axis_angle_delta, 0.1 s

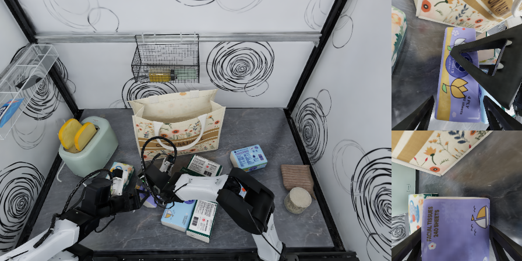R 288 104 68, 53 38 -76, -20 -81 -55, 93. L 225 149 79, 54 -60 -60, -16 -77 62, 80. Camera -127 -51 879, 64 -1 -77, -1 -100 1

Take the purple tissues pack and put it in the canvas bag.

right position: -0.5 -1.0 -1.3; rotation: -0.89 0.45 -0.02 3.8
left position: 0.3 0.1 -0.1; rotation: -0.04 -0.56 0.82 0.7; gripper: 7.3
